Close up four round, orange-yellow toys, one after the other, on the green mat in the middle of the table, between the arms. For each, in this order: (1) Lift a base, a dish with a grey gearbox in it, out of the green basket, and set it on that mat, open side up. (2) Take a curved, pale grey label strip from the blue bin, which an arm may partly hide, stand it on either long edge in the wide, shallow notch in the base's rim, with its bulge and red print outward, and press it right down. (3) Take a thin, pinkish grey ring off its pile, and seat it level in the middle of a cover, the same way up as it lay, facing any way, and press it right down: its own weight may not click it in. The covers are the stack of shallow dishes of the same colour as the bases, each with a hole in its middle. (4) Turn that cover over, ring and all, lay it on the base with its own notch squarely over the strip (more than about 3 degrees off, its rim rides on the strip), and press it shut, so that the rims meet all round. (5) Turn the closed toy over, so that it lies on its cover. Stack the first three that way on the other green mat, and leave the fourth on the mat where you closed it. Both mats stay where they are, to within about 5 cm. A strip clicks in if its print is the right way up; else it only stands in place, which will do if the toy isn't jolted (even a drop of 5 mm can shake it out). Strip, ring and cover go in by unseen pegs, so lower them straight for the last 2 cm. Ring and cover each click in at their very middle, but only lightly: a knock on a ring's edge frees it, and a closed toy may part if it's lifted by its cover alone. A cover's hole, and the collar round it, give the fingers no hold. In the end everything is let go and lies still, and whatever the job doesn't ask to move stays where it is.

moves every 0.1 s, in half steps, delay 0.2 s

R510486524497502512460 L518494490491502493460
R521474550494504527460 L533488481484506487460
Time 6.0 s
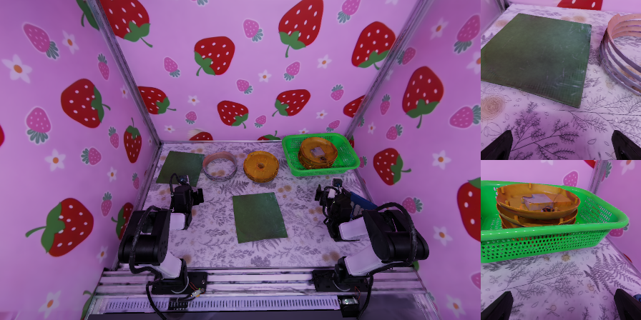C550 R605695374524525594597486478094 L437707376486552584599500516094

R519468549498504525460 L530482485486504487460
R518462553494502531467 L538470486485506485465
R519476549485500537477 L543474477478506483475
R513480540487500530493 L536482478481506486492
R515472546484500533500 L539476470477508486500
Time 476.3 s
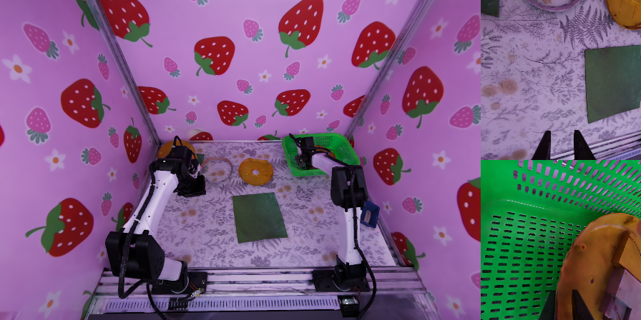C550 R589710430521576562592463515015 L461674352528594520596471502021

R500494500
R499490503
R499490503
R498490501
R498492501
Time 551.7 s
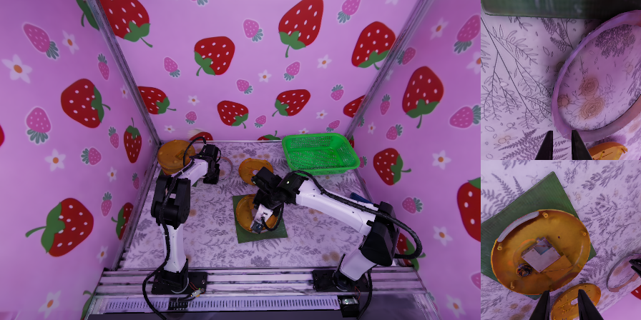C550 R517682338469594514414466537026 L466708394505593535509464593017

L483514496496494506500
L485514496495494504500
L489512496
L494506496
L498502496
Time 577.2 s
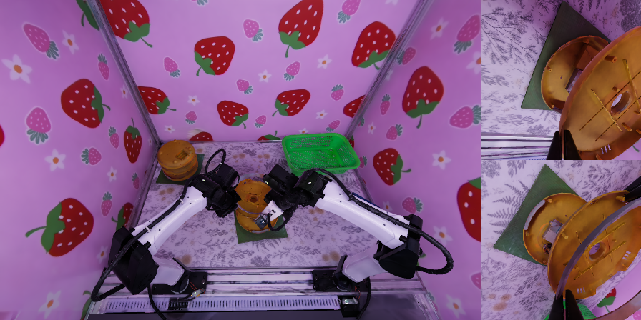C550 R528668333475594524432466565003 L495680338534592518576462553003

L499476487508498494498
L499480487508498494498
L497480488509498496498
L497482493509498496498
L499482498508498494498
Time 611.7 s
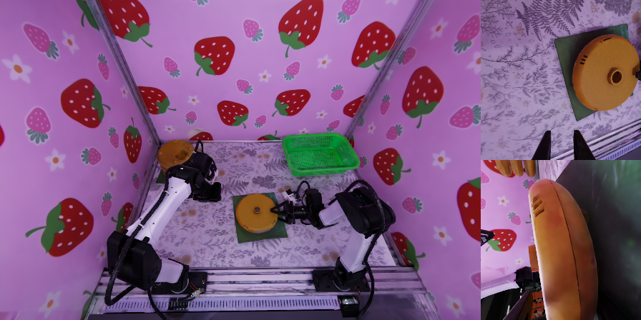C550 R535708346404528509528596496057 L476676347533593518594469488021

L469482498495478504500
L475486498497484503500
L481488497499488503500
L486490497499492503500
L487490499501494502500
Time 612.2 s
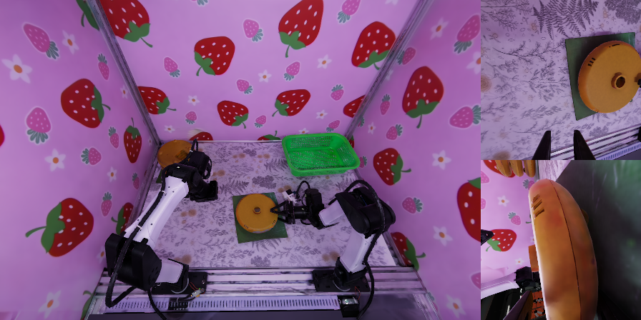C550 R535708346404528509528596496057 L473675347530594519595470498021

L487492501
L487490501
L492492501
L496494500
hold
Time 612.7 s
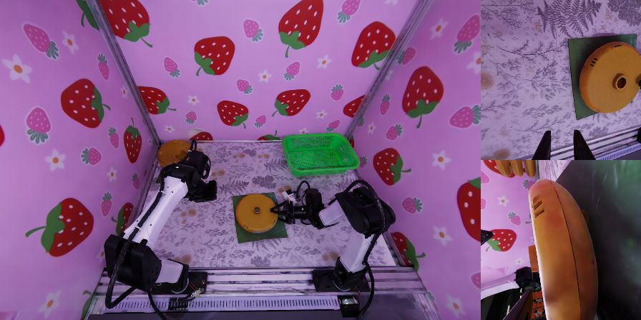C550 R535708347404528509528596496057 L472674347529594519596470500021

hold
hold
hold
R500504500500500500460
R500506500500500500460
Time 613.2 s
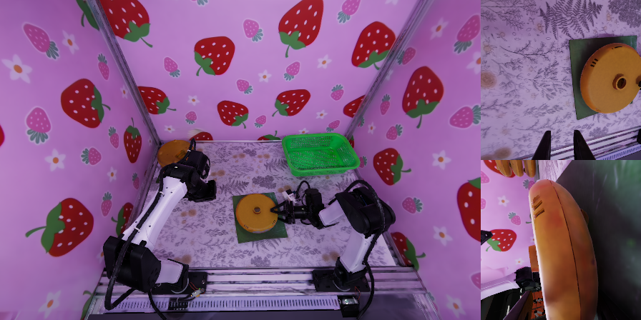C550 R535708347404528509528596496057 L472674347528594520596471500021

R500506500501500502460
R500504500500500500460
R502504499500500500460
R502504499
hold
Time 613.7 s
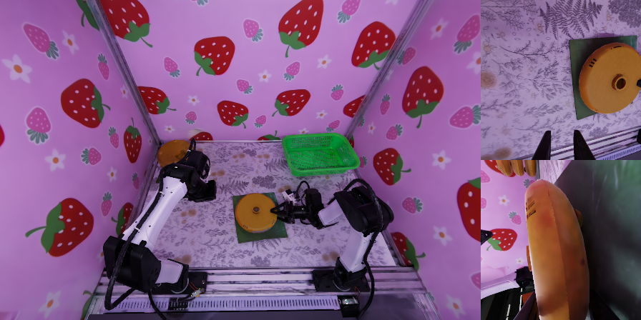C550 R535708347404527508527596497044 L472674347528594520596471500021

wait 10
R501468497502500504490
R501432497502500510490
R501400497503500516490
R497372497503498523490
R497364497503496527490
R498364490499494529490
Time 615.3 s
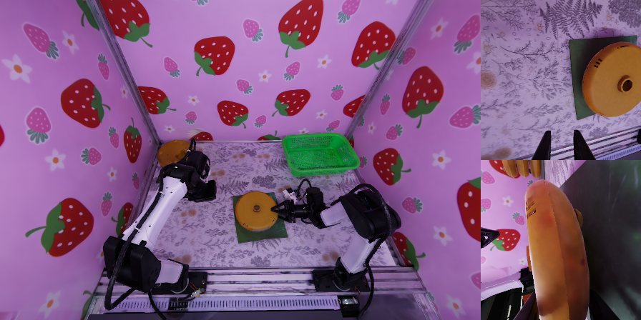C550 R535702347404526510525597497044 L472674347528594520596471500021

R499398487518490521490
R497426488540486513490
R497450488578482504490
R498460490610478498490
R499460492635476494490
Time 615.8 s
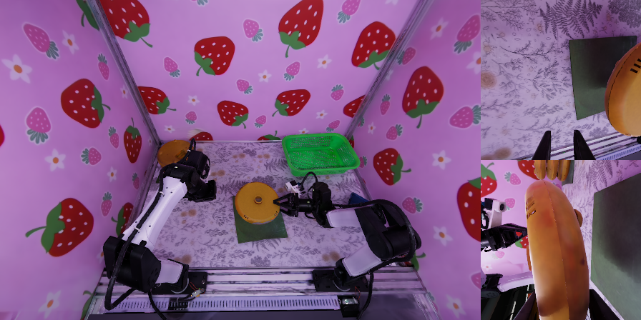C550 R535688347402517511518598505044 L472674347528594520596471500021

R499460492645474494490
R497460493652474493490
R497460493654472493490
R499460492654472493490
R499460492654472493490
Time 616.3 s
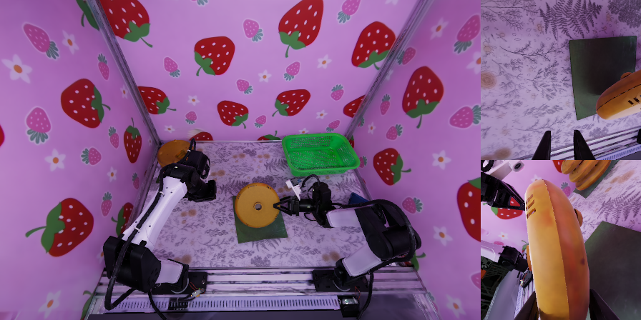C550 R535688347402517511520569570044 L472674347528594520596471500021

R497460493654472493490
R497460493654474493490
R497460493652474493490
R497460493652474493490
R499460492654474493490
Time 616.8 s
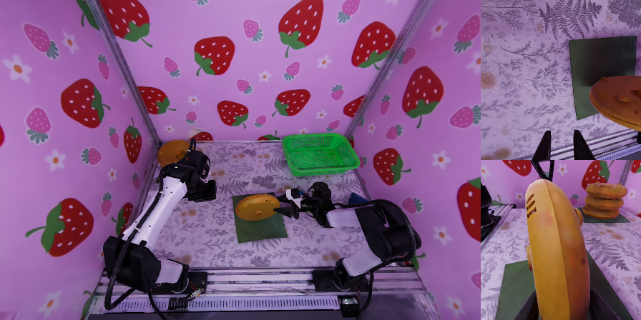C550 R535688347402517511510489599044 L472674347528594520596471500021

R499460492654474493490
R499462492654474493490
R499462492652474493490
R499462492633476495490
R498462490612478497490
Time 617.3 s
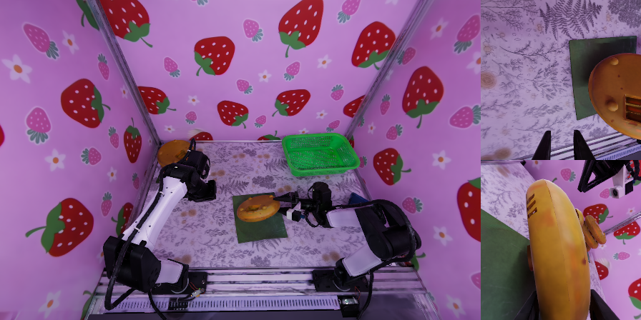C550 R535688347402516512493418556044 L472674347528594520596471500021

R494474487575492498490
R493482483546504500490
R493490483525514502490
R492480491517512504490
R493470499516512506490
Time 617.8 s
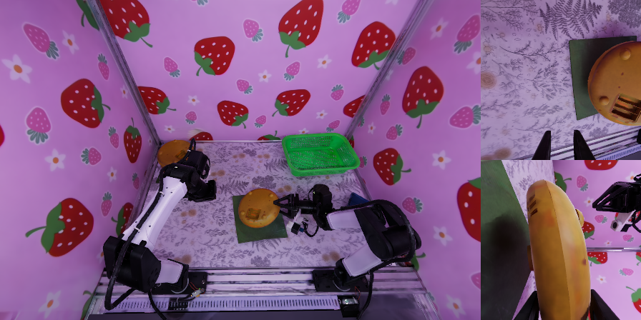C550 R535690346403517514484402510044 L472674347528594520596471500021

R494466502515514509490
R495472498512516508490
R493474494510516509490
R493472499510518509490
R494466502511514510490
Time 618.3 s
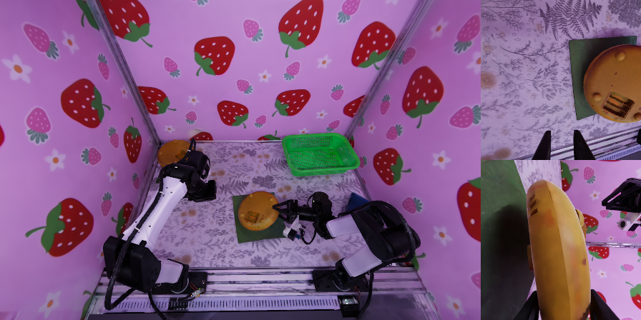C550 R534694343405519523482402508044 L472674347528594520596471500021

R496460506509510511490
R498458510509506511490
R496458506507502512490
R495460504507500512490
R494460502507500512490
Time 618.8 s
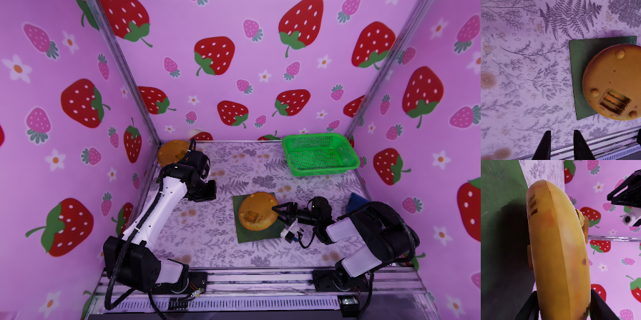C550 R534695343406520529481402508044 L472674347528594520596471500021

R496462502508500509490
R496470500508498508490
R497482499504498505490
R497496499
R498502496
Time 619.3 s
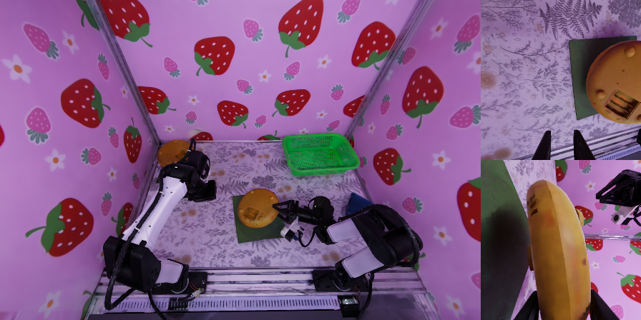C550 R534690344406515530486401505044 L472674347528594520596471500021

R498504496
R499504498
R499504498
hold
hold
